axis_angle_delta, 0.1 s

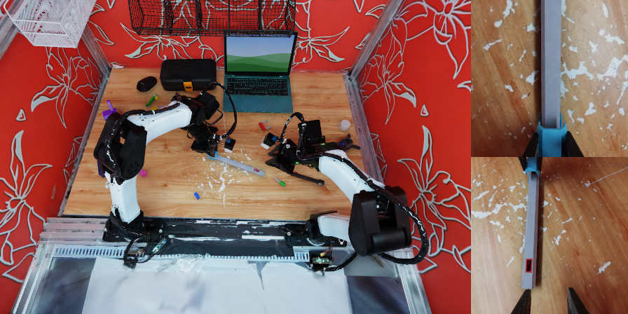R 243 -153 88, 25 66 -71, 94 -34 1, 31. L 287 54 50, -11 -30 -95, -94 35 0, 25. Camera -154 -33 869, 46 0 -89, 2 -100 1

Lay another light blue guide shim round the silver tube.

right position: 0.0 0.0 0.0; rotation: 0.87 0.12 0.47 0.1; gripper: 3.1
left position: 0.1 0.5 -0.8; rotation: 0.87 -0.21 0.44 2.3; gripper: 2.1
